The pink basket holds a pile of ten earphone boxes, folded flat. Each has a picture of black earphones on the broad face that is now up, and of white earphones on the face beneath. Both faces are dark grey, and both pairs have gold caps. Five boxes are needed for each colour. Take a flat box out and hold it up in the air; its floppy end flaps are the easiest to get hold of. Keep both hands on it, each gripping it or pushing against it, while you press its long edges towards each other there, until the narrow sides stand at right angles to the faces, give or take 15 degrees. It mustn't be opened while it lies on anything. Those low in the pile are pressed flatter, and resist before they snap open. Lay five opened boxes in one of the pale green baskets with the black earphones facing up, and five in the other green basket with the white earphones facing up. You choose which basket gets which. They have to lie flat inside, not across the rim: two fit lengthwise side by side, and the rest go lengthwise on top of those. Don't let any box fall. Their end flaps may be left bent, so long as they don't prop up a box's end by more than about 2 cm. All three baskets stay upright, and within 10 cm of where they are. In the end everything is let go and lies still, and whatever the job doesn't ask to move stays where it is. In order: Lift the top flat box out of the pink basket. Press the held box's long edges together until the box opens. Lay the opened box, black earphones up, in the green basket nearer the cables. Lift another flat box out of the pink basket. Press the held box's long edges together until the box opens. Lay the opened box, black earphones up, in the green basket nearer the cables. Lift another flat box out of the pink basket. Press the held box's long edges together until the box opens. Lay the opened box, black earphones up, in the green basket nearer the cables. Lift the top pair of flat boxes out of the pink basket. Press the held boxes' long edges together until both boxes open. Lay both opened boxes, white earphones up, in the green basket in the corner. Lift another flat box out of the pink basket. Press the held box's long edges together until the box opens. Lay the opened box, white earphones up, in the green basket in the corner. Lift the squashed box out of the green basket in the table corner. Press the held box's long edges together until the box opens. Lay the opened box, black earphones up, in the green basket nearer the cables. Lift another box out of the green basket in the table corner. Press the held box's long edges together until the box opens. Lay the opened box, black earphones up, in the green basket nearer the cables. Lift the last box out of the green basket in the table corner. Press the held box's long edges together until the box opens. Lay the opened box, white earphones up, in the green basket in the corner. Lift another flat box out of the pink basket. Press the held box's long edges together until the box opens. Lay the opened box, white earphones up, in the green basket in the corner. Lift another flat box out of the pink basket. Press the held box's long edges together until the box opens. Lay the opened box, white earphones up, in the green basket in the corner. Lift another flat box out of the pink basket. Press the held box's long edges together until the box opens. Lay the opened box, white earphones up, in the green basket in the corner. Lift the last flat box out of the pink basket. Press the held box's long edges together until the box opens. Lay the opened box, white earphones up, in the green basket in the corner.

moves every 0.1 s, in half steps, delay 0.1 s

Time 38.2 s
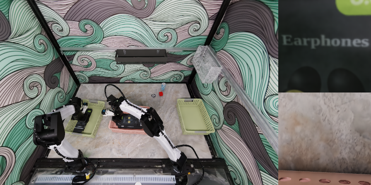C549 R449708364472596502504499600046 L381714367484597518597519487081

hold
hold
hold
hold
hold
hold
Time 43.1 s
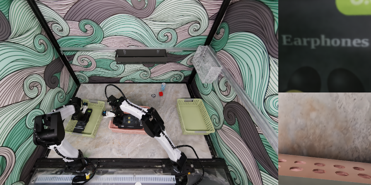C549 R451707361474597500498499600083 L381714367484597518597519487081

R489502508500504509500
R489498508499504506500
R490494506499504506500
R490494506499504506500
R489494508499504506500
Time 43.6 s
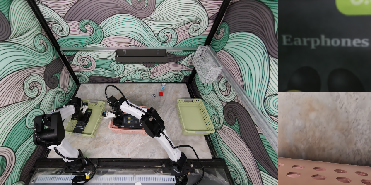C549 R451709361474597500498499600083 L381714367484597518597519487081

R490494506499502506500
R490494506499502506500
R491496504
R494498503
R498500504
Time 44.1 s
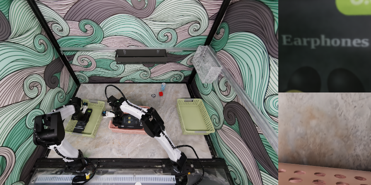C549 R449708361471596500499500600083 L381714367484597518597519487081

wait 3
R502504501
hold
hold
R502502501501500498468
R502502501501500498468
R502502501501500498483
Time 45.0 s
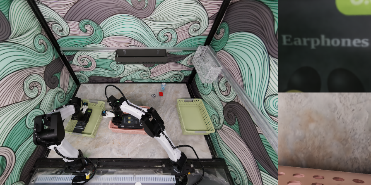C549 R449708361471596500499500600060 L381714367484597518597519487081

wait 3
R500496496
R501494489
R491494479
R484492471
R487492474
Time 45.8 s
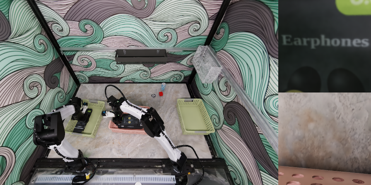C549 R449708361471596500499500600052 L381714367484597518597519487081

R489492478
R497492489
R500492496
R502492496
R502492496
